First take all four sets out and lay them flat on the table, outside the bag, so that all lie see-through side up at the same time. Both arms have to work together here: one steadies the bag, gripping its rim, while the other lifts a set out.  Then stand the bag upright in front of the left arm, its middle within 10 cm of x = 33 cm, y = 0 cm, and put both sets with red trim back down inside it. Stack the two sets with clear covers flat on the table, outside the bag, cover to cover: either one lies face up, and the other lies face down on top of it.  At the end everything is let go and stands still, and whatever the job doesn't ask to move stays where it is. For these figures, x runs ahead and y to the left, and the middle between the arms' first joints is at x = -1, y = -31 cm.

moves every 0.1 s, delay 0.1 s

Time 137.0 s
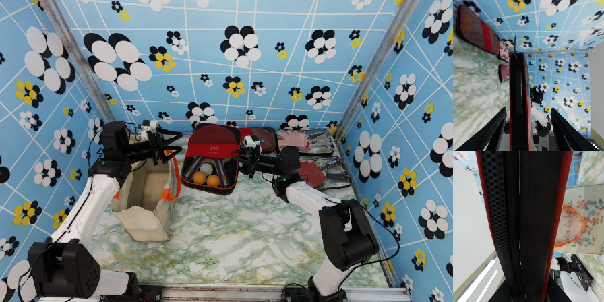C551 R499646369401487509487599494025 L464638376590515542517401499064

R501494499504500502490
R500497500
hold
hold
hold
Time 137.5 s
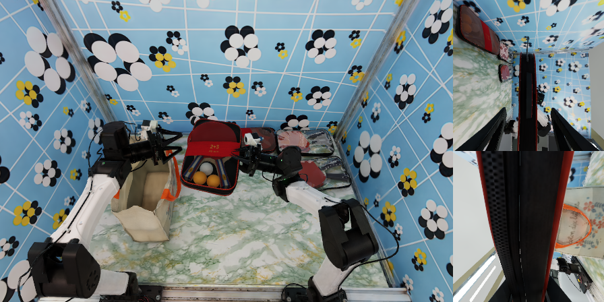C551 R499644368401485508485599498025 L464638376590515542517401499064

L514502497
L529504494
L529504493
L528504494
L527501497503497500500
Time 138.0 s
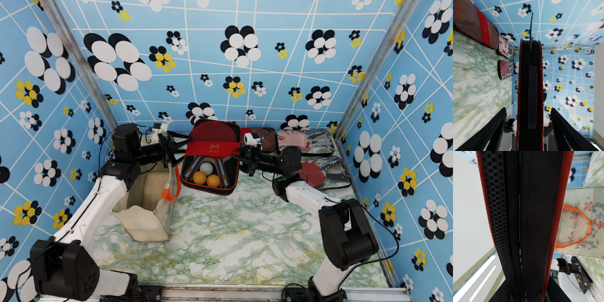C551 R499644368401485508485599498025 L474641374591517539518402500064

L518498499503497500500
L510497500503498499500
L499495502503497499460
L496496503503497499460
L497497502502498499460
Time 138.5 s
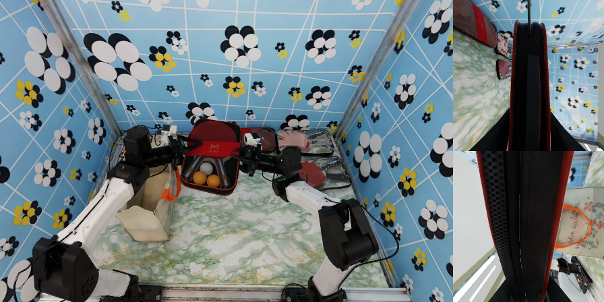C551 R499644368401485508485599498025 L479641373590517540519402500028

L497496501502499499473
L497496501502499499475
L498496500502499499476
L498495501502499499476
L498495501502499499477
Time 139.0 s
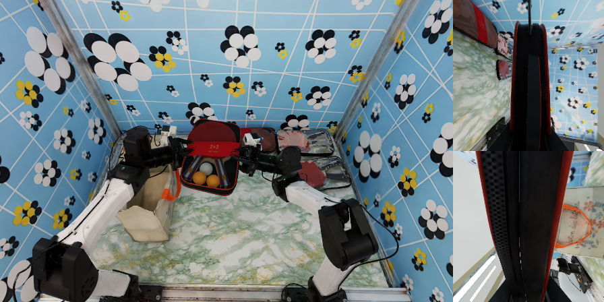C551 R499644368401485508485599498024 L479642373590517540518402500024

L499496501
L499496501
R501501501500501500532 L499497500
R501501501500501500532 L499497500
R501502501500501500527 L499497500
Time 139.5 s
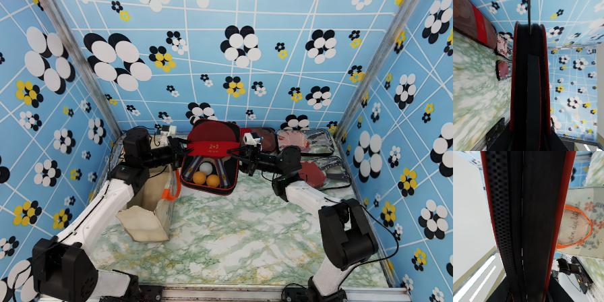C551 R499642369402484510483599500055 L478642374589517542518402500024

R501508498498499498500 L502493498
R500508497498498498500 L503492497502502500490
R500508497498498498500 L503493497502502500490
R500508497498498498500 L503493497502502500490
R500508497498498498500 L503493497502502500490
R500508497498498498500 L503493498
R514510496497502497500 L497489497502501504490
R529512496497506496500 L491487497502499507490
R529509497498506497500 L492490497501499507490
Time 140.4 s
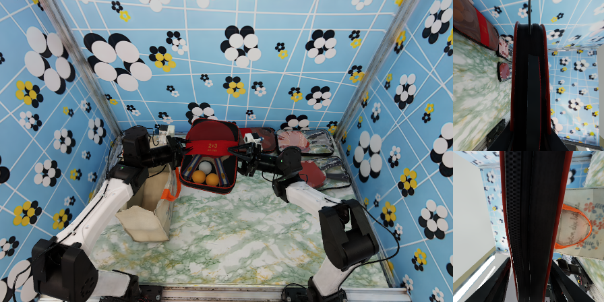C551 R502646367402486511486599497055 L478639374589518542521402498024

R524504500499511496494 L487495497500498510490
R514506502498515494494 L483498497499496513490
R513510504495521492491 L479496497498494516490
R515511508495526491494 L477495497498494518490
R515516511493528490492 L476498496497494519490
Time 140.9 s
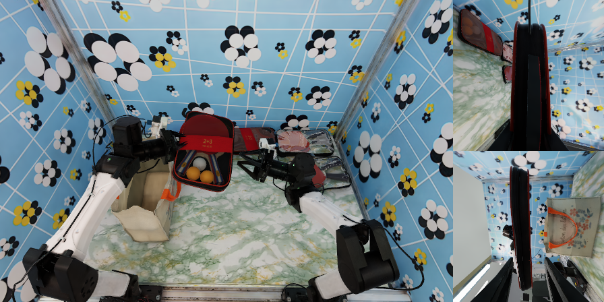C551 R511645365405492529491600499045 L472632373584528547534406495024

R515521513492529490494 L475503497496494520490
R515525515491529489491 L473510499494493522490
R517526516491529489494 L472515501492493523490
R518529519490530489492 L470517500492492525490
R518531522490530489494 L468516498492492527490
